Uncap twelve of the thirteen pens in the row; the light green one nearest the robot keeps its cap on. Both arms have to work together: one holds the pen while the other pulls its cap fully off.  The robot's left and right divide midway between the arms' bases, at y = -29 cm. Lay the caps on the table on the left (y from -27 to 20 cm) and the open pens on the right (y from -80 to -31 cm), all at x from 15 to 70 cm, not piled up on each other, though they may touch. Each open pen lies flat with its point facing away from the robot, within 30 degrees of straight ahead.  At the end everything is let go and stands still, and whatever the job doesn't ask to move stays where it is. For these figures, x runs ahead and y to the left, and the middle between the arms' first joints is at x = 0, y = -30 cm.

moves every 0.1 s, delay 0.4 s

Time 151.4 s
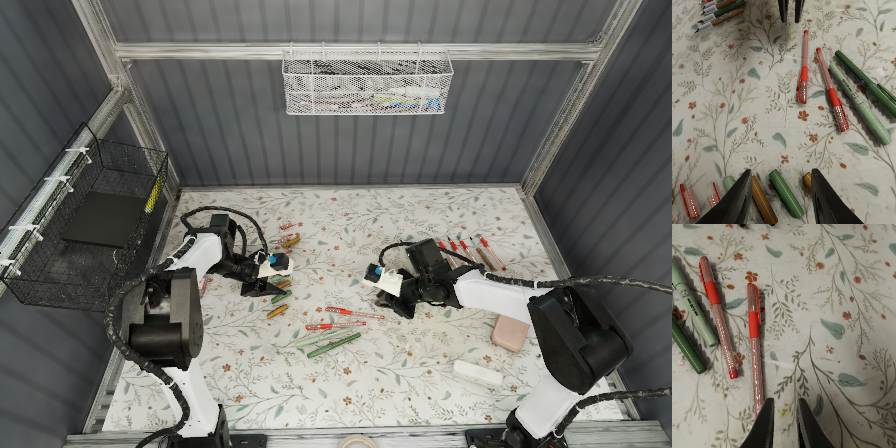C550 R526706368438576520525495597019 L470694374575566507494517402046

R496511488498493501500
R495509489498494501500
R495505490499494502500
R495503490499495502500
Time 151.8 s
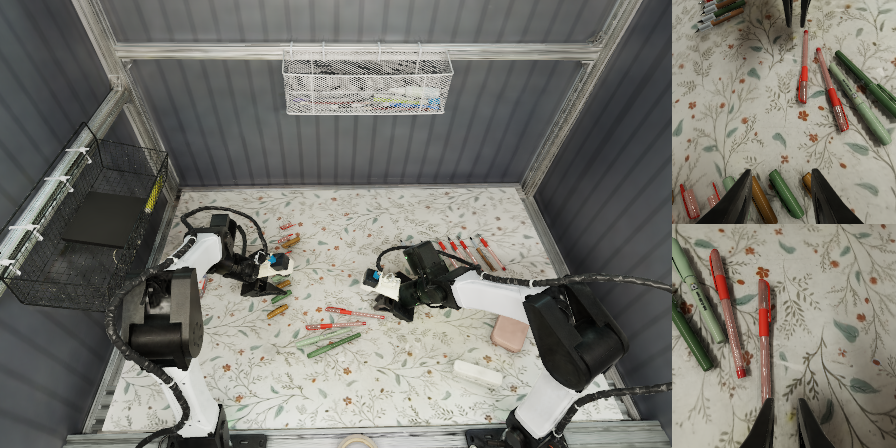C550 R525709367438577517522496598019 L470694374575566507494517402046

R496501491499495502500
R496501491498496501500
R496501491498496501500
R497501491498496501500
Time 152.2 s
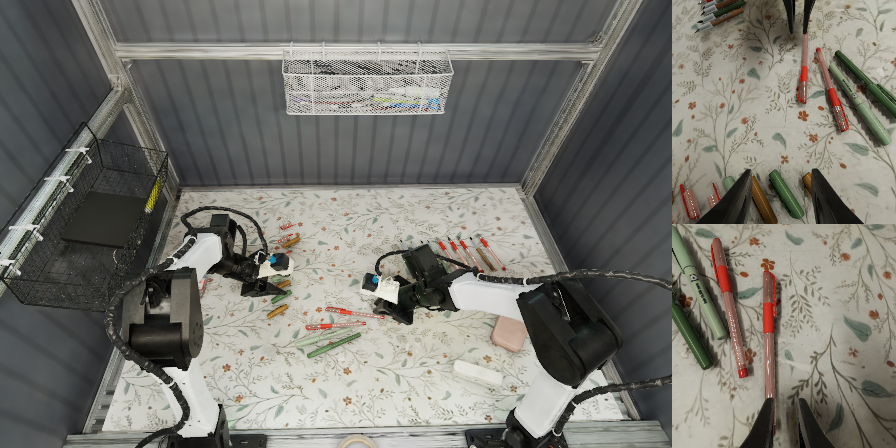C550 R525711366438577516520496598019 L470694374575566507494517402046

R498501492498496501500
R499501494498497501500
R500502495
R501502497
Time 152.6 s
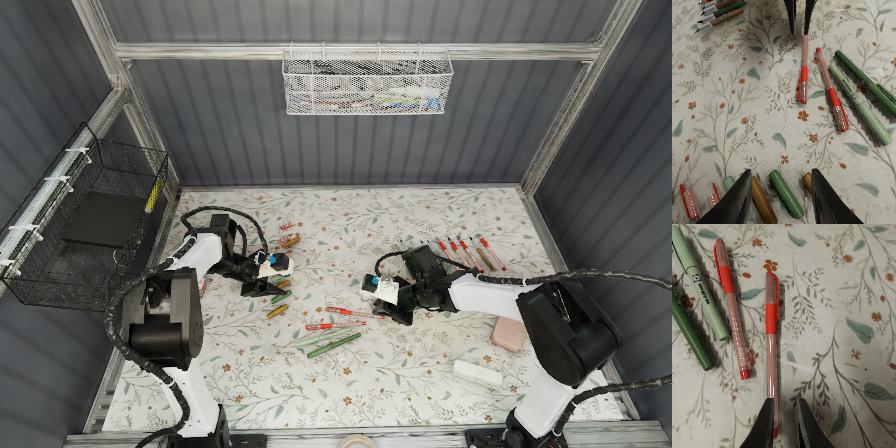C550 R524711365437576515519496598019 L470694374575566507494517402046

R502502498
R502501499
hold
hold
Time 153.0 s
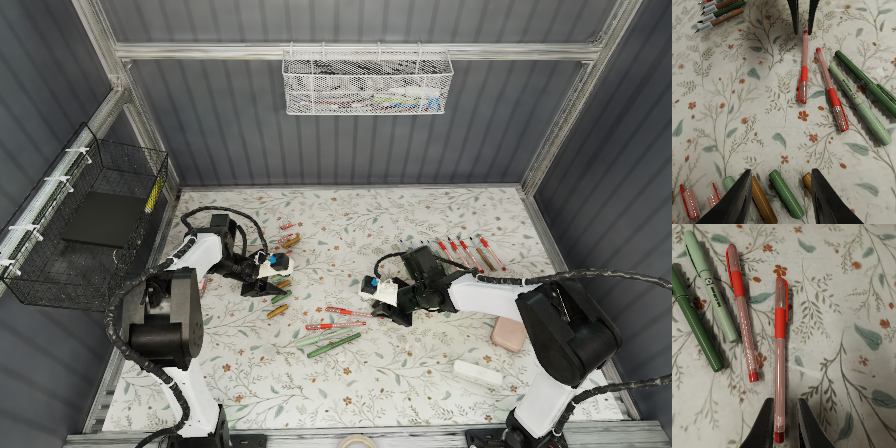C550 R524711364436576512516497599019 L470694374575566507494517402046

hold
hold
R500503501500501499508
R500507501499501499508
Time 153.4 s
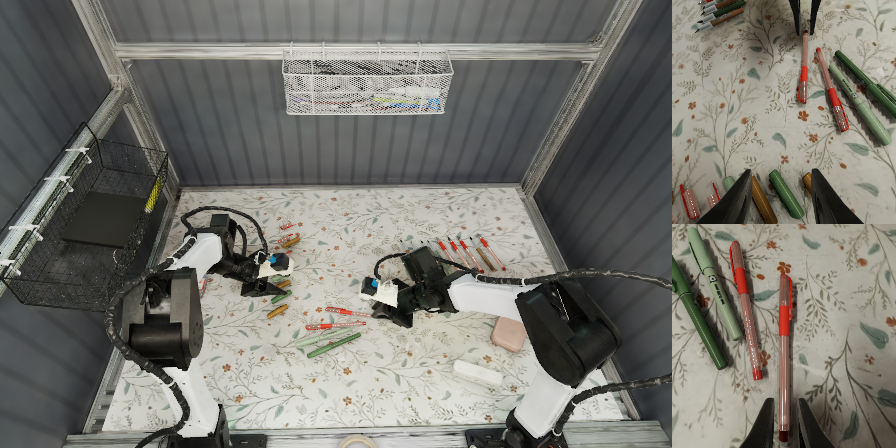C550 R524711363436576512516498599019 L470694374575566507494517402046

R501510501498501498500
R501512502497501498500
R500511503498501498495
R499510504499501498495
R498504505500501499494
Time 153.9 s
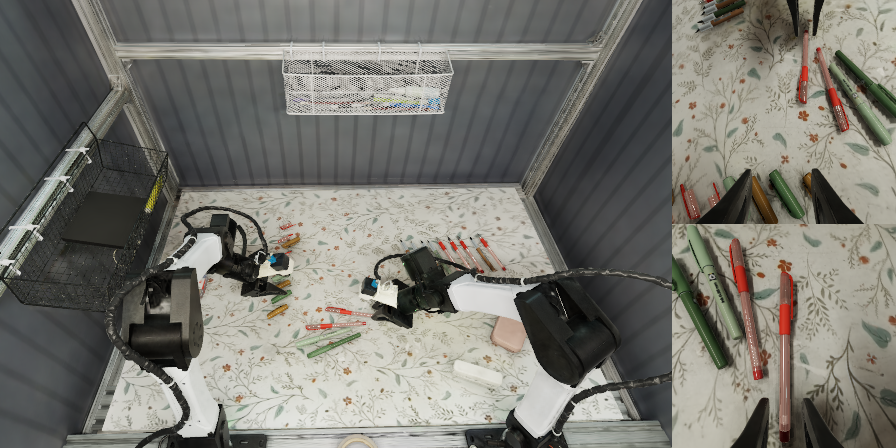C550 R524713363437577510515500599026 L470694374575566507494517402046

R499503505500501499494
R500503504500501499494
R500503503500501499494
R501503503500501498494
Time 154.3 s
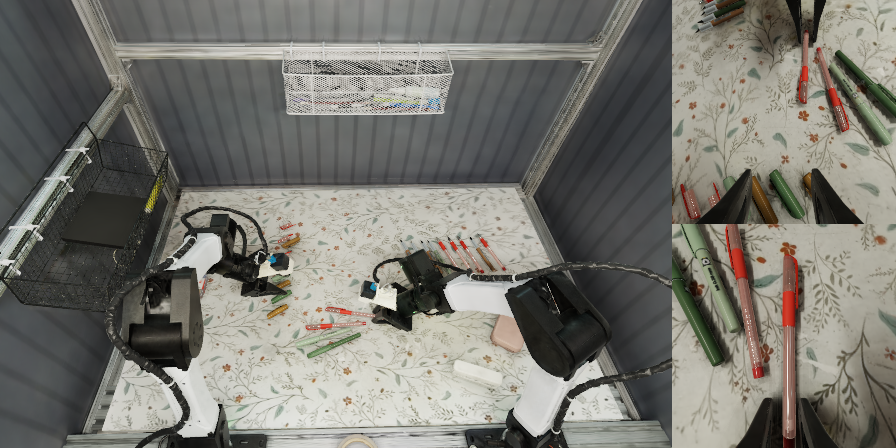C550 R524716363437578509515502599020 L470694374575566507494517402046

R501503503500501498495
R501503504500501498495
R502503503500502498495
R502503502500502498495
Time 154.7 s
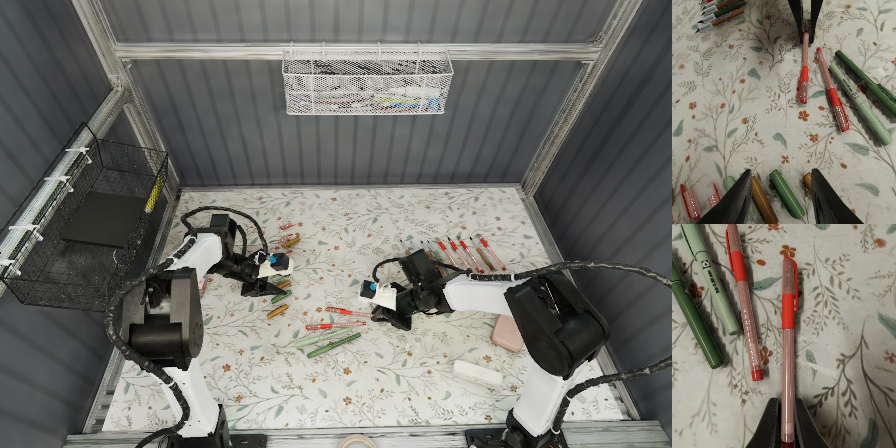C550 R524716363437577508515502599011 L470694374575566507494517402046

R503503501500501498495
R502503501500501498507
R502488501503501500500 L515503498501503500500
R502474501506501502500 L530505496502506500500
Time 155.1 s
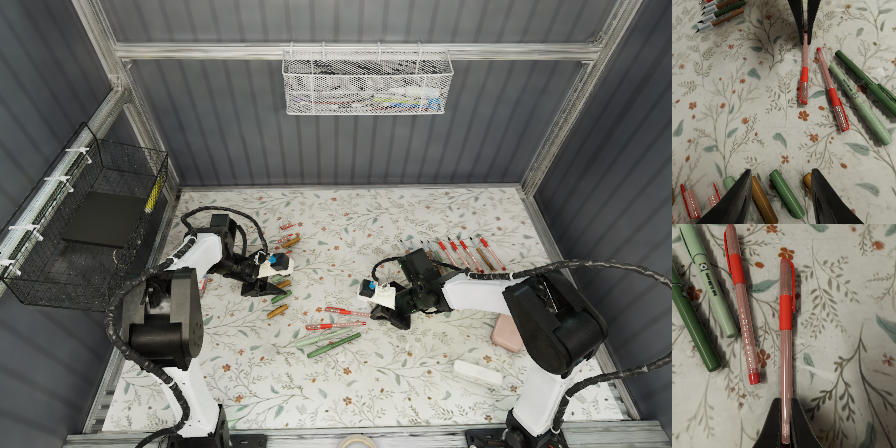C550 R523716363437577508515502599008 L470694374575566507494517402046

R502469501507501503500 L532506495502506500500
R505462499505502503500 L534508494502505499500
R508460497501504503500 L534510494501504499500
R508465496499504502500 L529509496501503500500
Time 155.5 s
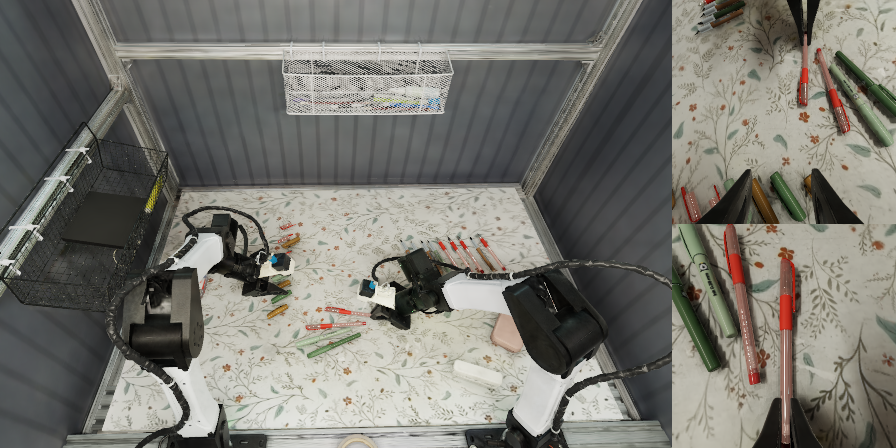C550 R524715364438578509516501599008 L474694374575566505490520402046

R508466497498505502500 L532508496502504500500
R507466500498505503500 L531510496502503500500
R506467502499504503500 L526512496501503500500
R502471503501503504500 L523512495
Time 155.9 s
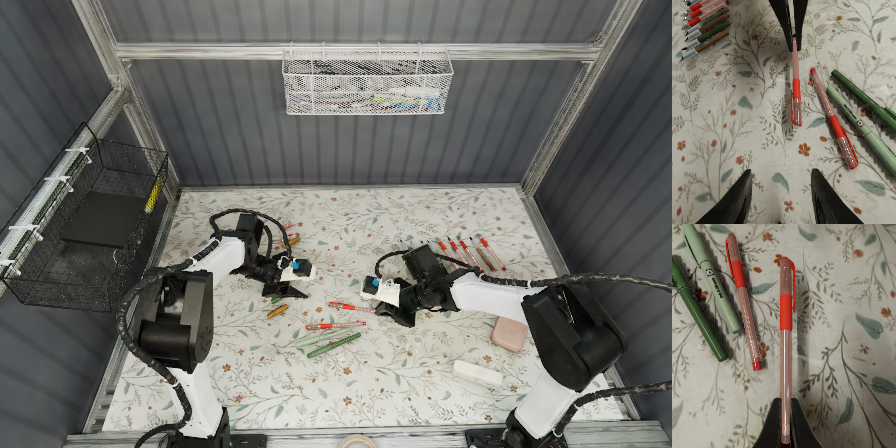C550 R527709362440579512518499598008 L487696372576565501482523404046

R498476503502501505500 L518510497
R497479502502501506500 L514509497499497502500
R496479503503500506500 L511508497499497502500
R495478505504500506500 L509508497499497502500
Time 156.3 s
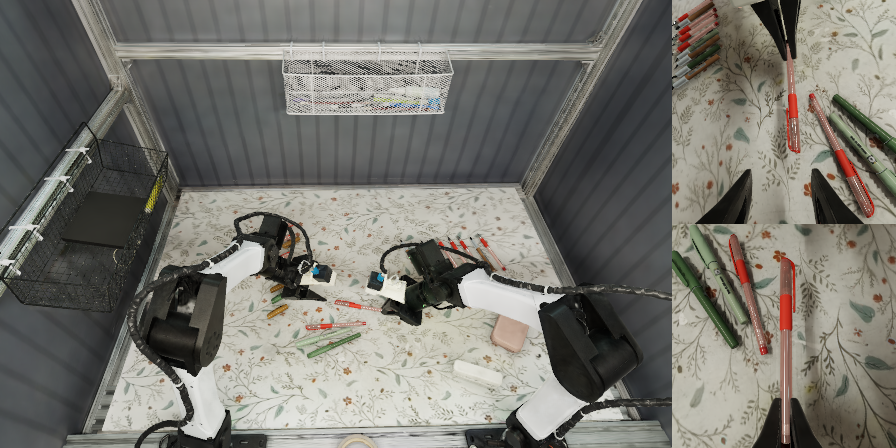C550 R530705362443581512523502597008 L497697370577564497476525406046

R495478505504500507500 L507507498499497502500
R495480505504500506500 L505506498499497501500
R495485503502500505500 L505506498499497501500
R495492501501499504500 L505506497499497501500
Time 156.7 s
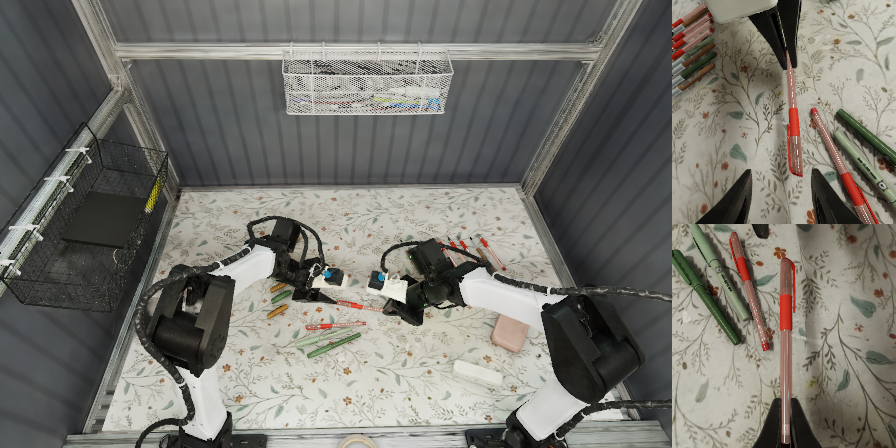C550 R530705361444582511523503597008 L502698369577564497476525406046

R496498500 L504506498499497502500
R498500500 L501505499
L498504500
L497504500
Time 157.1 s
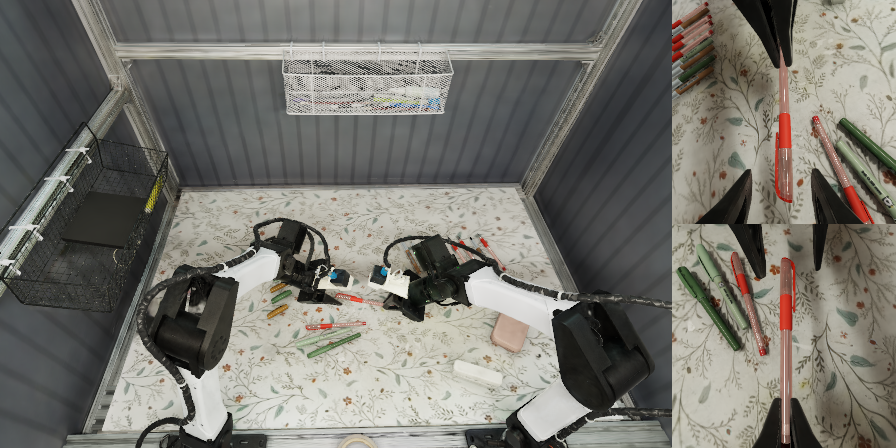C550 R529700362440579514524501597008 L505699369577564497476525406046

L497504500
R500502500 L497504500
R501502499 L497503499
R501502499 L498502499
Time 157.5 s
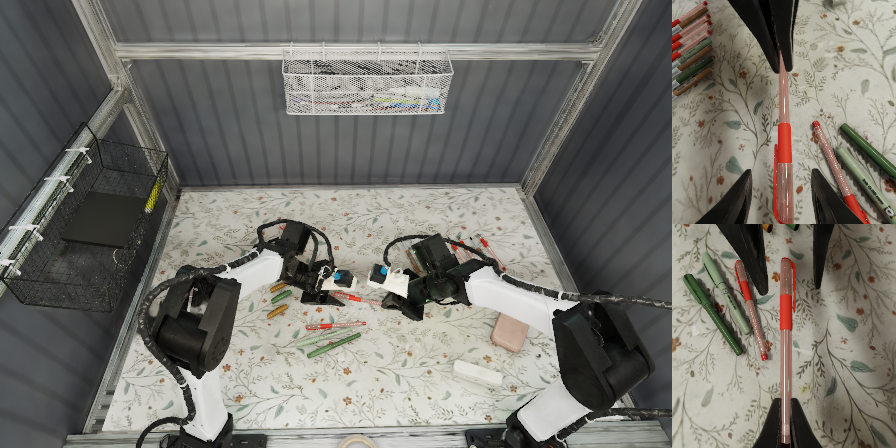C550 R529699363439578514523501597008 L506699369576564498477524406046

R501502499
R501502499 L500498500
R501502499 L500497500
R501502499 L500497500
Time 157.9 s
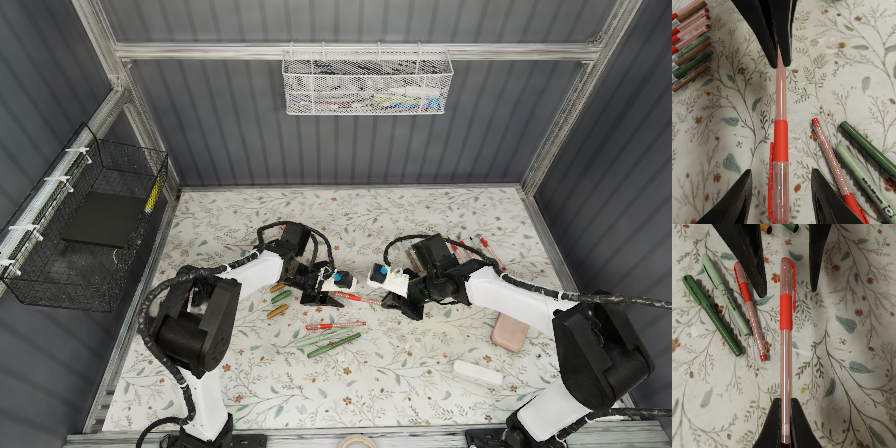C550 R529699363439578514523501597008 L505700368576565498478523405046

R501502499 L500497500
R501502499 L500497500
R501502499 L500497500
R501502499 L500497500
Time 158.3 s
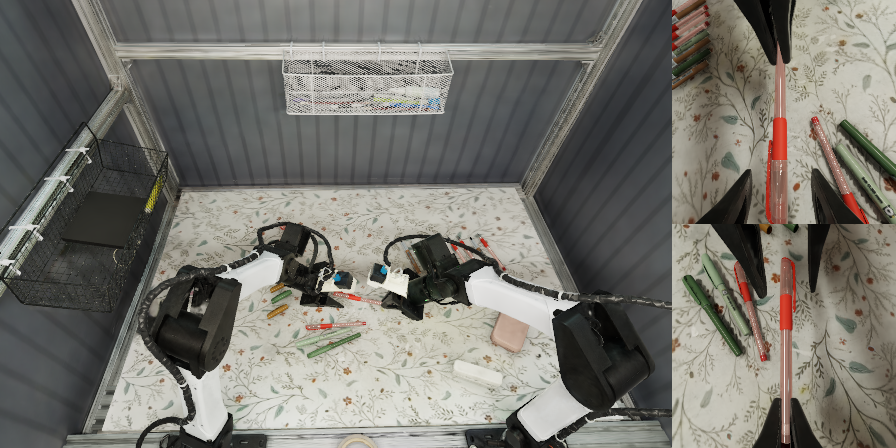C550 R529699363439578514523501597008 L505700369576566499478523405046

R501502499 L500498500
R501502499
R501502499
R501502499
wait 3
R500501500500500500490 L500500499500501500460
L500500499500501500460
L500500499500501500475
L501500499500500499489
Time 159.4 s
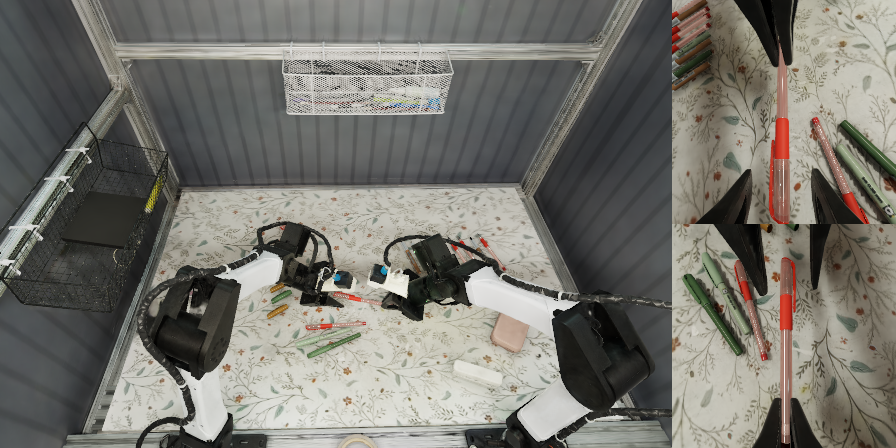C550 R529699363439578514523501597008 L505700369576565499478524405046

L501500499500500499489
L500500499500500500489
R507504498497502496493 L494501503500498502490
R514508495495503493493 L488502506500496505490
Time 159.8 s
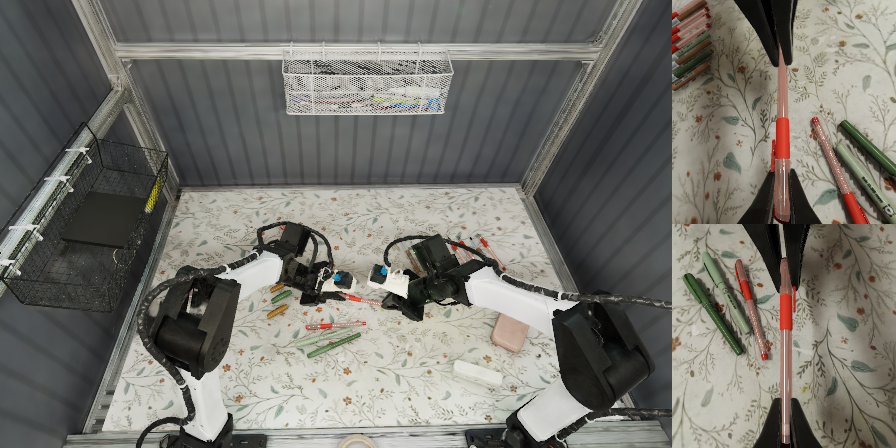C550 R529699362439578513523501597008 L505700368576566499478524405012

R521512491493505490493 L483504509500494507490
R528515488491506486493 L478504513501492509490
R534517485489507483493 L473505516502491511490
R541520483487508480493 L467505519502489513490
R547514482488508481493 L462499521503490511490
R555511481489508482493 L455495523503490511490
R555513495490516483493 L445499516500483509490
R534509512496519491493 L451501501497481503490
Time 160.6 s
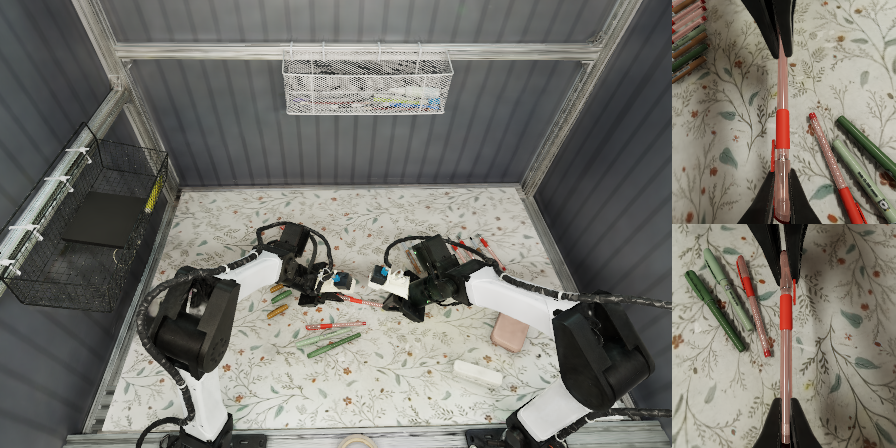C550 R530700361440579512523503597008 L504701368574567499478522405012

R514502529502521497493 L462504485495481499490
R507501539504524500493 L465506483493479497490
R505502546505527501493 L465505488493477495490
R505501551506529502493 L464504491494476494490
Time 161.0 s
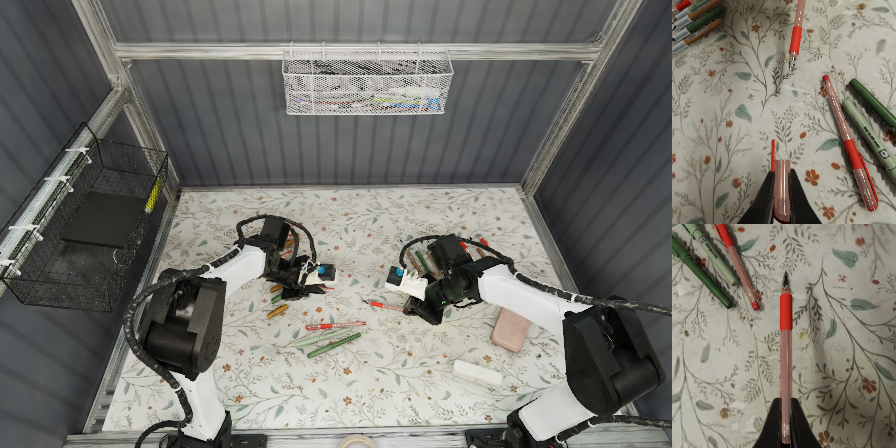C550 R544703361453587512537508592008 L489700372569572509491521403012

R503496555508530502493 L466504490494476493490
R503492559510530503493 L468504489494477492490
R503490561511530503493 L470508489494477492490
R504491560511531504493 L471512490494477492490
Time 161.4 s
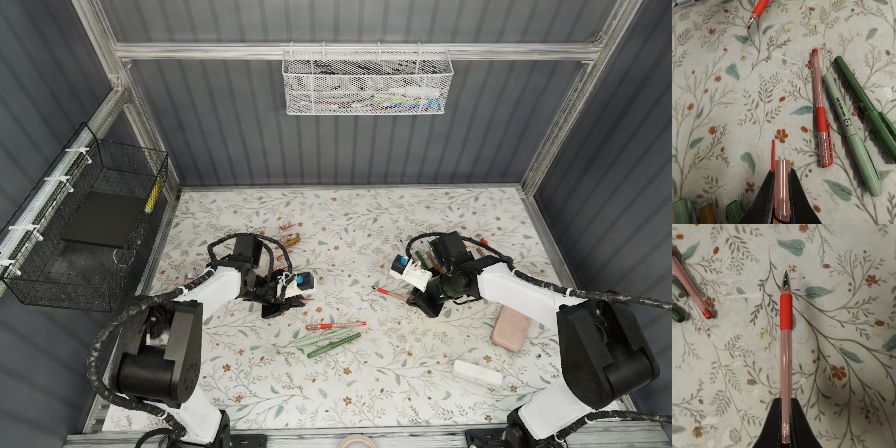C550 R546706370457588523557506582008 L477702364567572518512513402012

R504495558510531504493 L478519494494479493490
R504498557510531504493 L484524498495482493490
R504506550510530503493 L492522504498488495490
R503513542511528503493 L496519507500493496490
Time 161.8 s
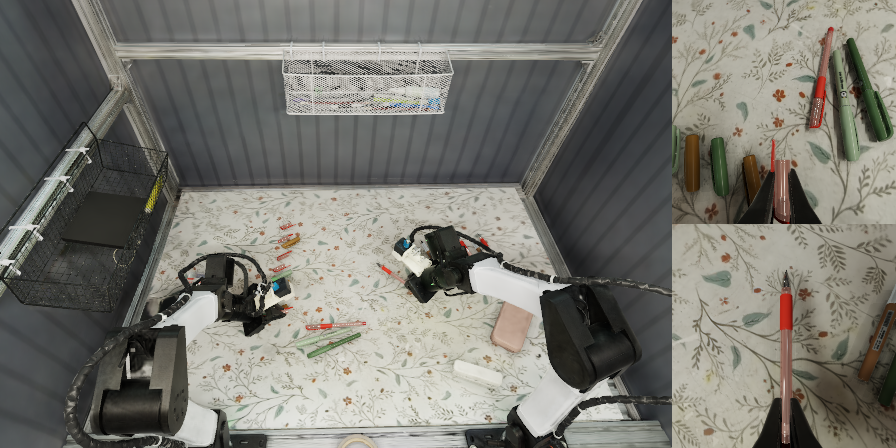C550 R547707384465585539577503564008 L466705358565570530537505407012

R502513531510521503493 L498511509502496497490
R499511522508513502493 L498506508502497498490
R497504514507507502493 L498502507501498498515
R497502508504504501493 L499502505500498498515
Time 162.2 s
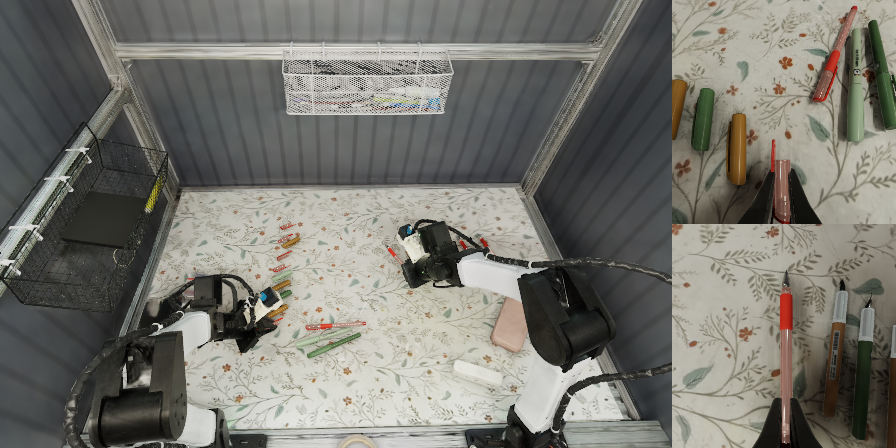C550 R550713396476583551591502541008 L463712356563569535549499413012

R497501505503503500514 L500488504500501498513
R497500504502502499511 L500473505501505499500
R497500503502502499509 L501470505502506499500
R494483500502498499500 L503466507505513500500
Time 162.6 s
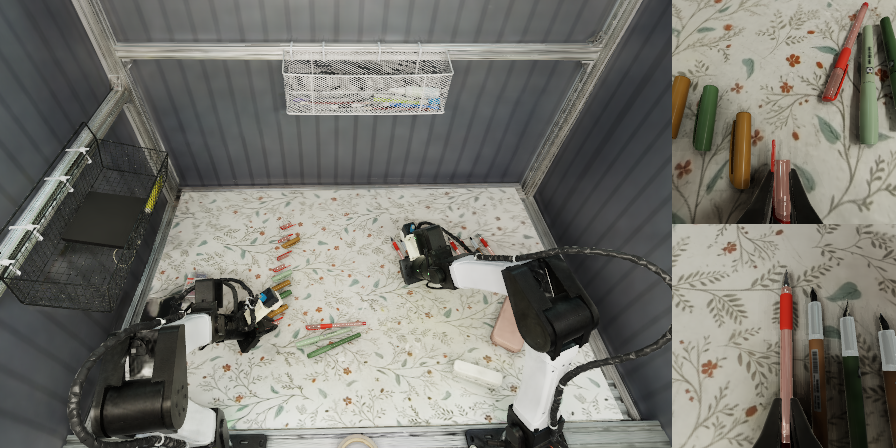C550 R550715401479579557595502532008 L462713357563568537550500414025

R492466497502493499500 L505472502505519501500
R487461490502486500500 L509476506505523501521
R481457485504479501500 L512481508504526501521
R474465479504473501500 L516487510504527501511
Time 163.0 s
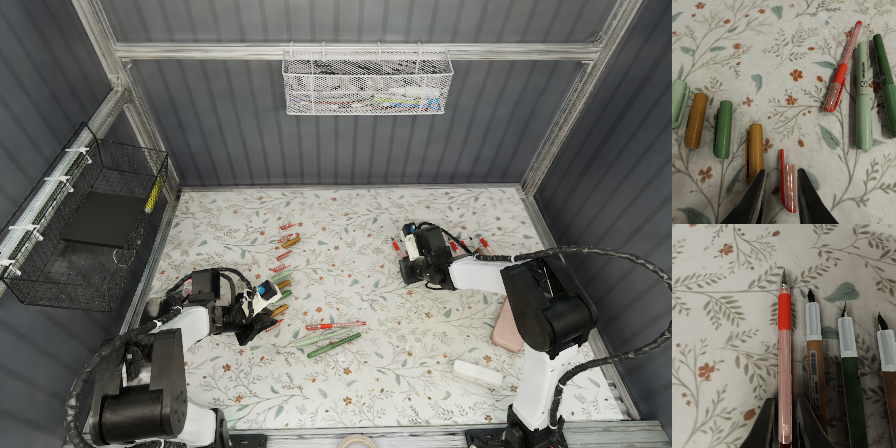C550 R550716401480579558595501531019 L463706360565567536546503411025

R470477472503470501500 L518489511505528501500
R469488466501469500500 L520490511505529501500
R470493463501469500500 L520491512505529501500
R469492464501469500500 L514495505503521500500
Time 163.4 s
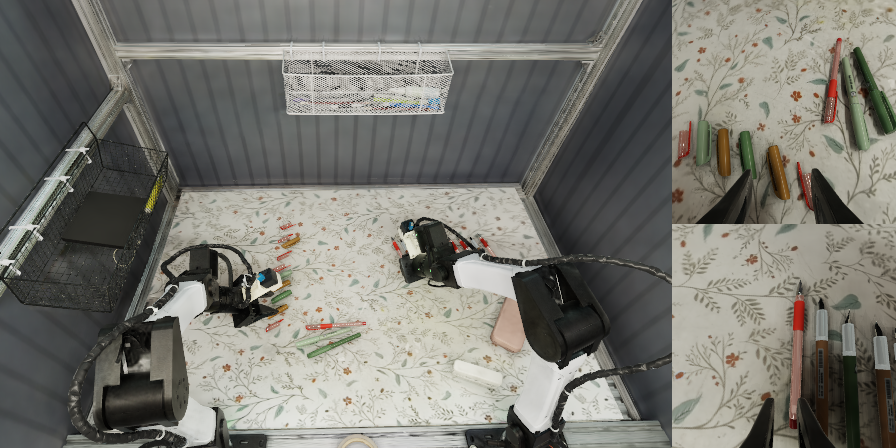C550 R547707398473578556590500543019 L464698366571566526525511404046

R469490465502469501500 L509499496500513500500
R469489465503469501500 L504501489497506499500
R471490463503469502500 L503501492497504499500
R471490462502469502500 L502501495497502499500
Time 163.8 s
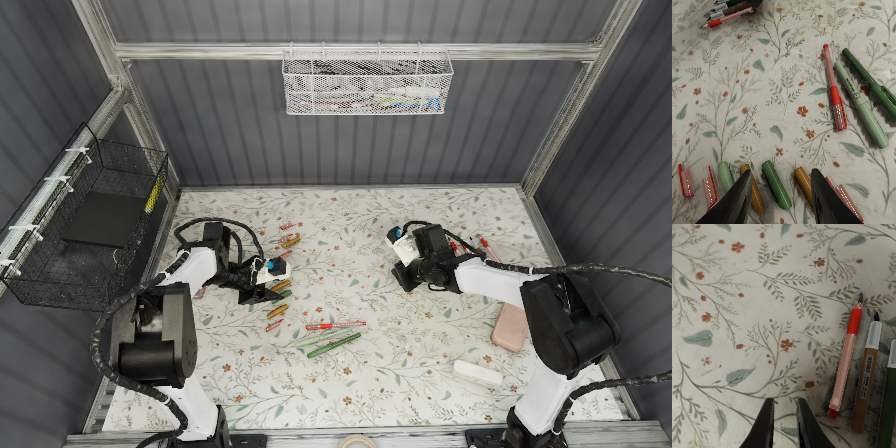C550 R538707389460579546576500565019 L470694373574566513499520402046

R471490462502468502500 L503500496497502499500
R471489462502468502500 L502500498
R471489462502468502500
R471489464502469502500
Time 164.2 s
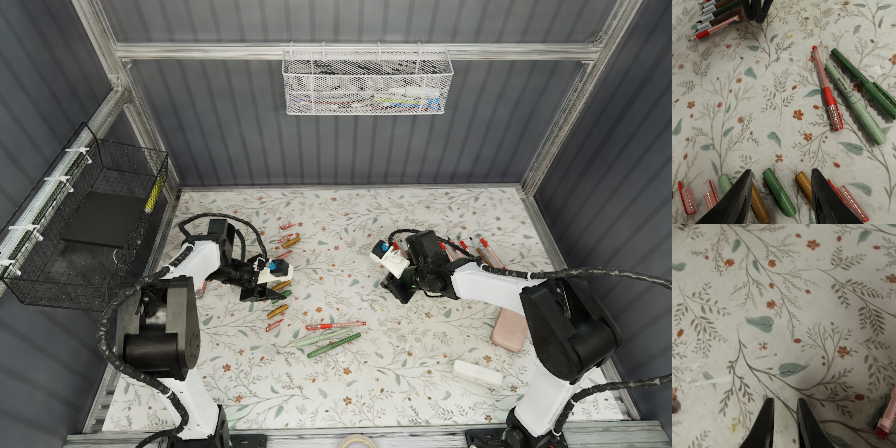C550 R530707380448578535556500583019 L470695371574566509494520402046

R472489467502470503500
R478490476502477503500
R482497478501479502500
R485502479500481502500
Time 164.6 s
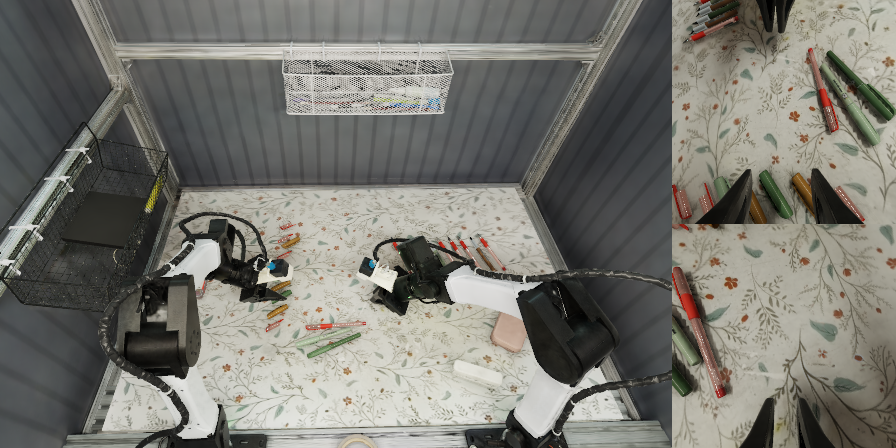C550 R522707370441579519530499595019 L470695370575566507493518402046

R485503480499481502500
R486501482499483502500
R489500487500487502500
R491500489500490503500
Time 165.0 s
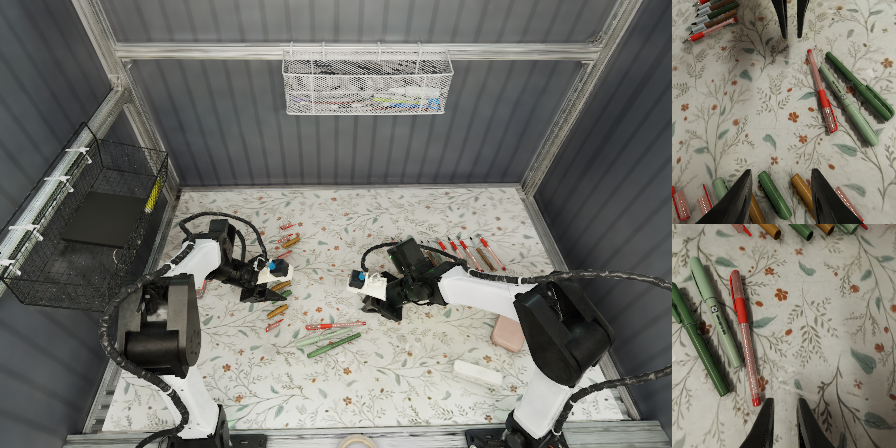C550 R517707364438578510512497599019 L471695370575566507493518402046

R493501491499492502500
R493503492499493502500
R493505492499493502500
R493503492499494503500
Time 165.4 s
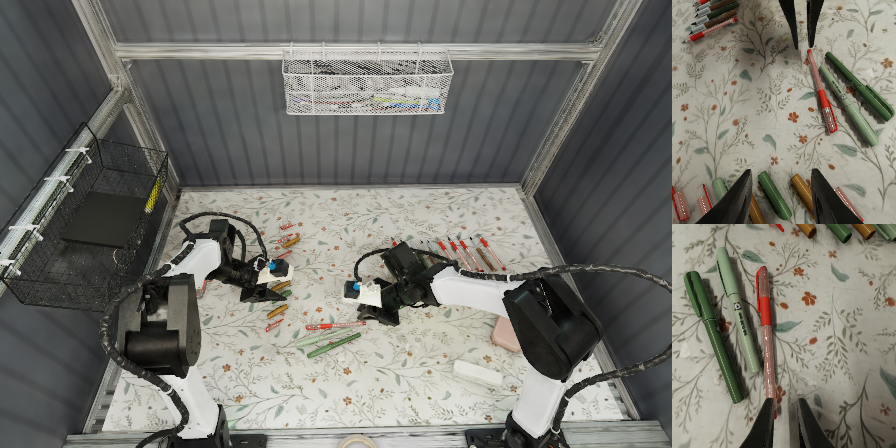C550 R514709361437578503501497600019 L471695370575566507493518402046

R494500493499495503500
R495498493499495503500
R496498493498495503500
R496498492498496502500
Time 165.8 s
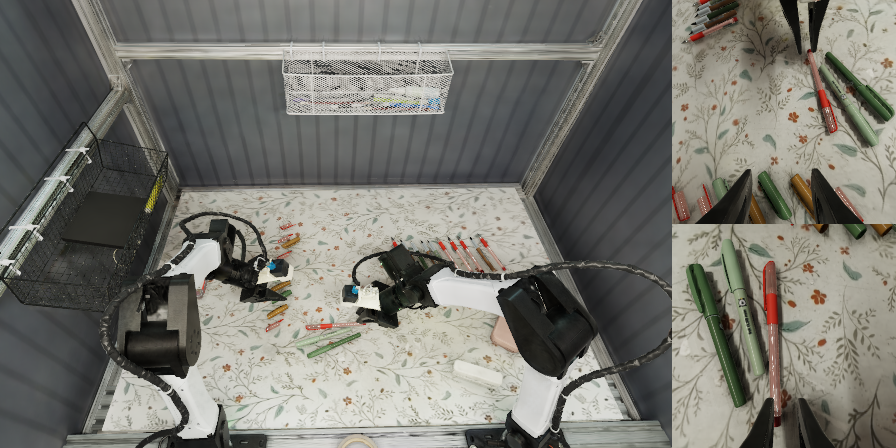C550 R514712360438578501498497600019 L471695370575566507493518402046

R496499492498496502500
R497498493498496502500
R497498494498497502500
R498499495
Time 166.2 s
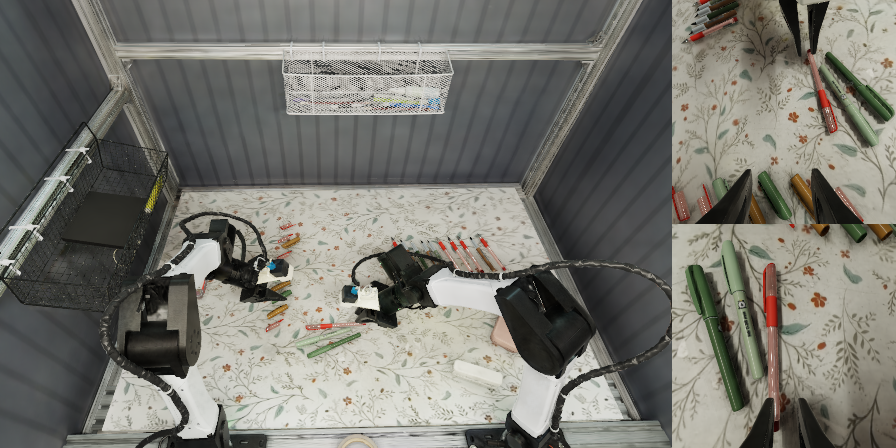C550 R513712360437578501497496600019 L471695370575566507493518402046

R499500497
R500501498
hold
hold
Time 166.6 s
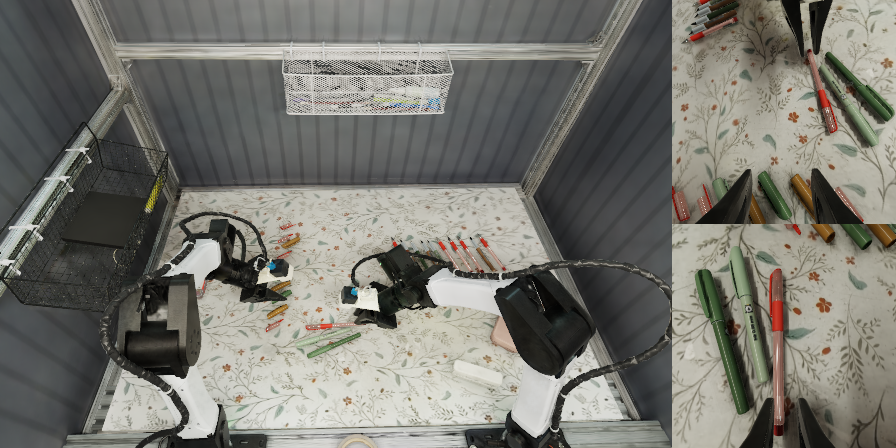C550 R512711359436576499495497600019 L471695370575566507493518402046

hold
hold
hold
R500502501500500499508
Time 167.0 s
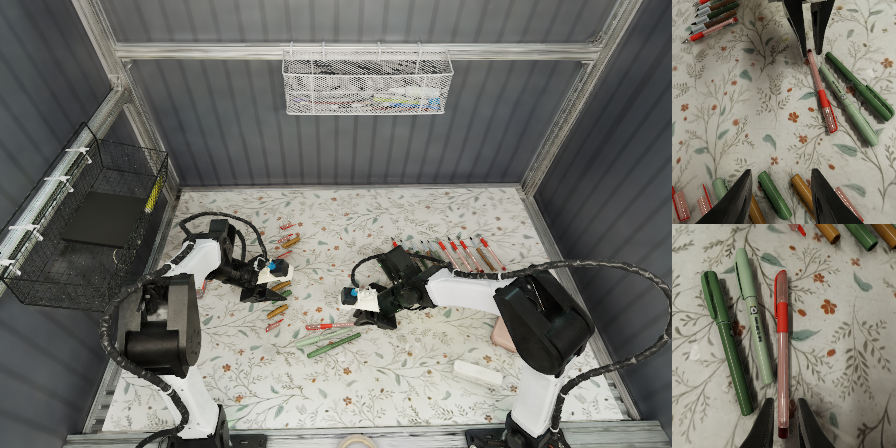C550 R512711358436576497494498600019 L471695370575566507493518402046

R500505501500500499508
R500509501499500498500
R500510501499500498500
R499510502499500498495
R499509503499500499495
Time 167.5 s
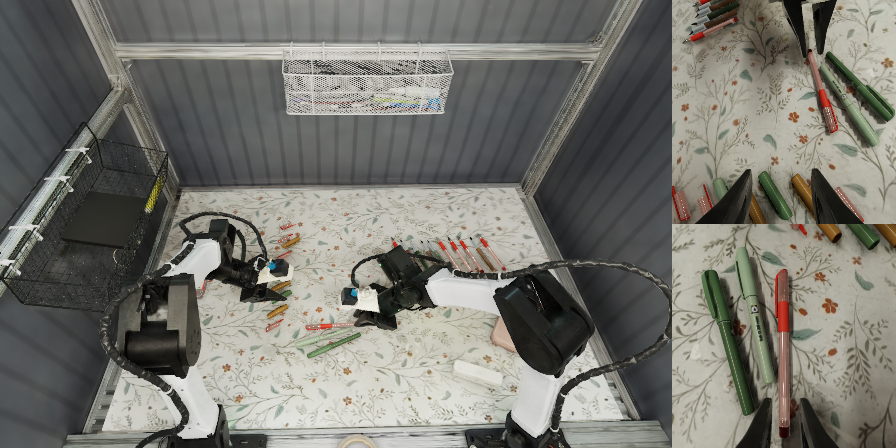C550 R513712358436577497494499600026 L471695371575566507493518402046

R498504504500500500494
R499503503501500500494
R501503502501500499494
R501503502500501499494
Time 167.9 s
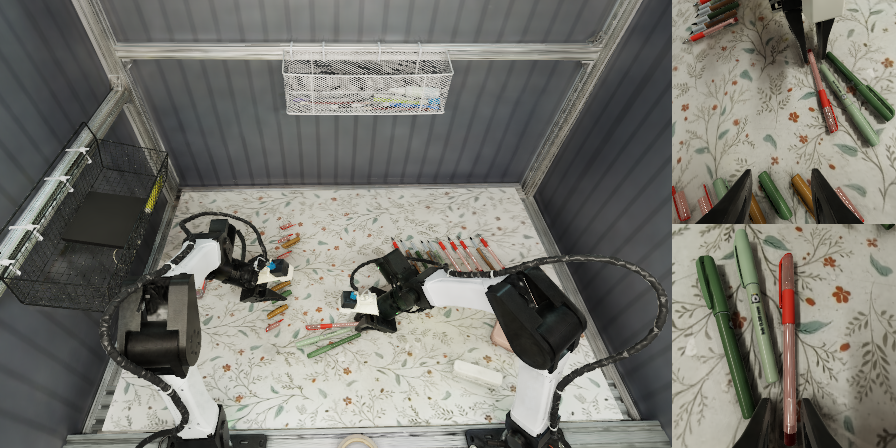C550 R513716358437578495494502600022 L471695371575566507493518402046

R501503502500501499494
R501503502500501499495
R501503502500501499495
R502503502501501499495
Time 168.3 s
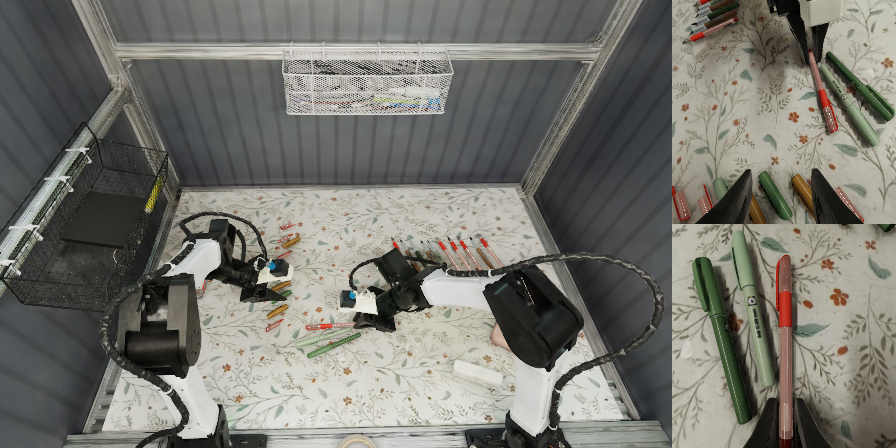C550 R512716358437577494493502600014 L471695371575566507493518402046

R502503502501501498495
R502503502501501498495
R502503502501501498495
R502488502504501501507 L512502498501502500500
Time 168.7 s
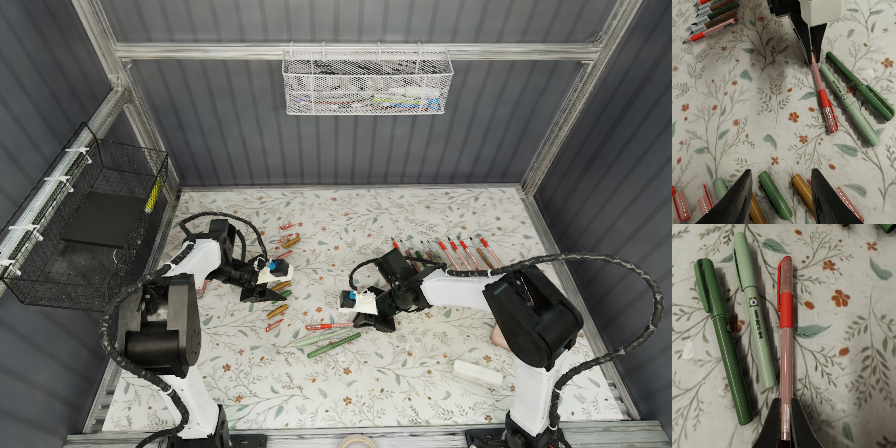C550 R512716358437577494493502600008 L471695371575566507493518402046

R501472502506501503500 L524504497502504500500
R501469502507501504500 L525504496502504500500
R508458501504506503500 L524506495501503500500
R514452499501512502500 L521506495501502500500
R527459498498516501500 L528507495501503500500
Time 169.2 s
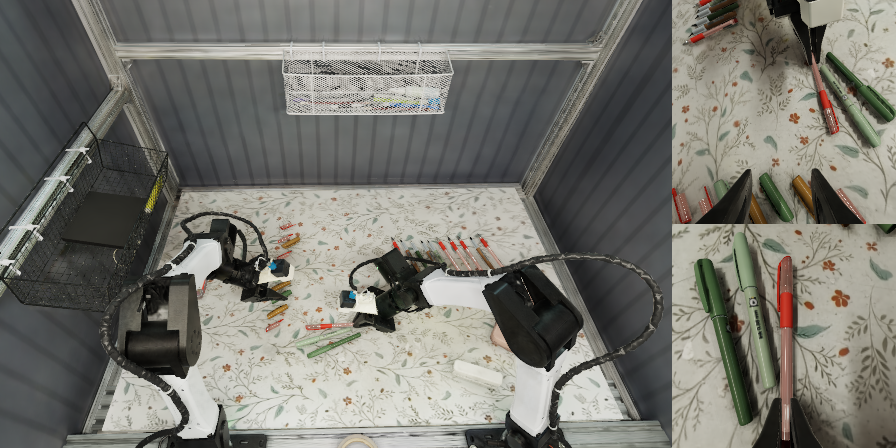C550 R512715358437578495494501600008 L474695371575565506490520402046

R537468497496519500500 L536507493502504500500
R534482497495516500500 L529506495502503500500
R535489498495515500500 L526507496502502500500
R532490497496514501500 L523508498502501501500
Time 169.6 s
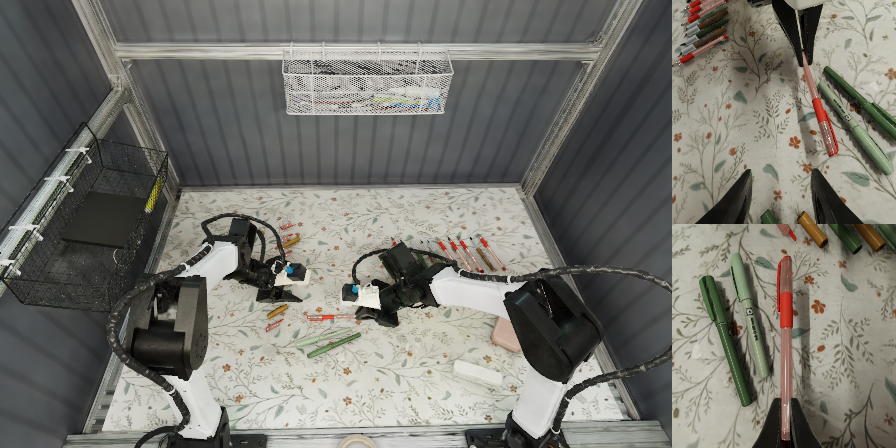C550 R515704359436577504501495600008 L483696369576565502484522404046

R526489497497511501500 L517508499
R515487498499507502500 L517509497
R505487499500504503500 L514509497499498502500
R502489498500502503500 L509510498498497502500
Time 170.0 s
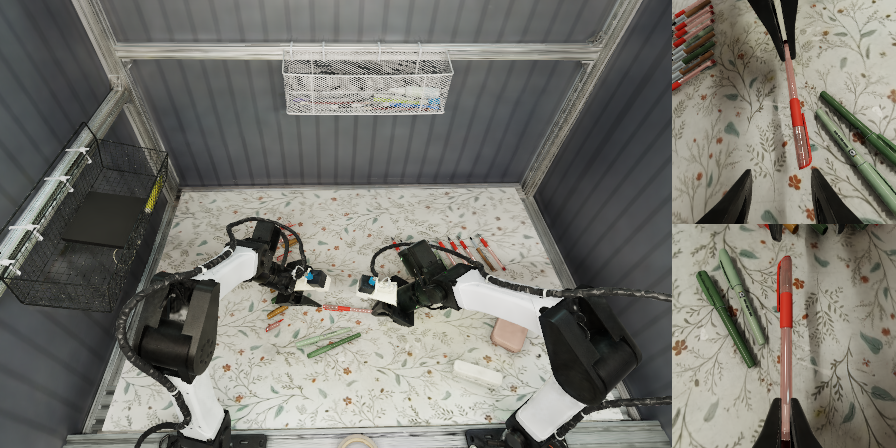C550 R526703359440579510517500599008 L494697367577564499478525406046

R502489498500502503500 L508510498499497502500
R502489498500501503500 L507510498499497503500
R502489498500501503500 L506510497498497503500
R501490498501501503500 L506509498499497503500
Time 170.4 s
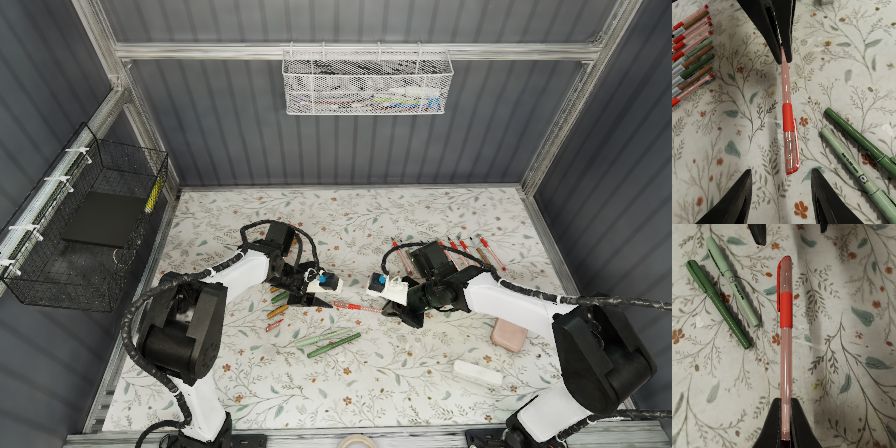C550 R529702359441580513522501598008 L500697366578563498476526407046

R500493498 L504510499499497502500
R499497498 L504510499499497502500
R498499499 L505510498499497502500
L502509499499497503500
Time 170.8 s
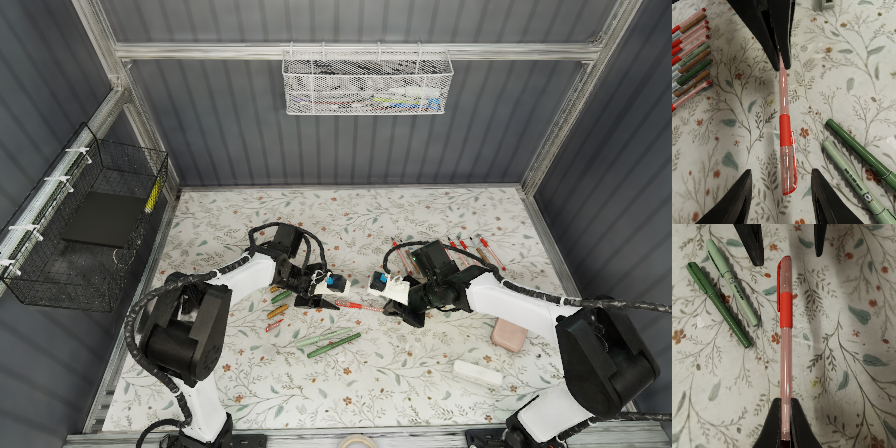C550 R530700359441579514523500597008 L504697365577563498476526406046

L499509499499497503500
L497508501499497503500
L496508500499497503500
L496508500499498502500
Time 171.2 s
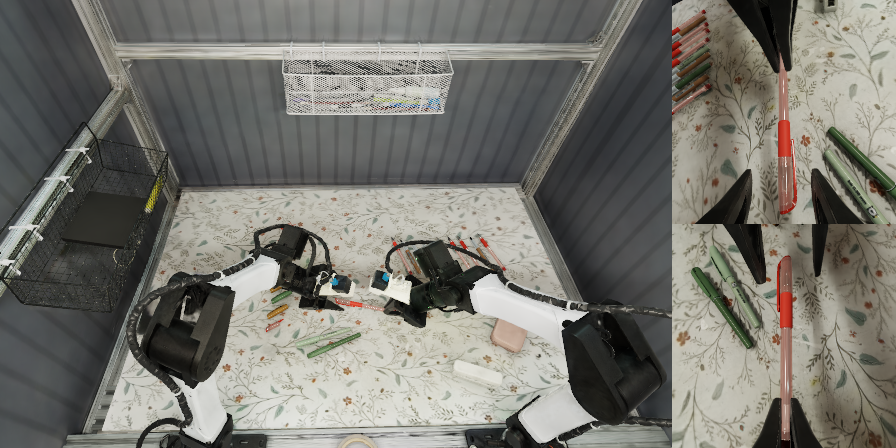C550 R530699359440579514524501597008 L506698365578563498476526406046

L496508500499498502500
L497507500
L498505500
L499502501
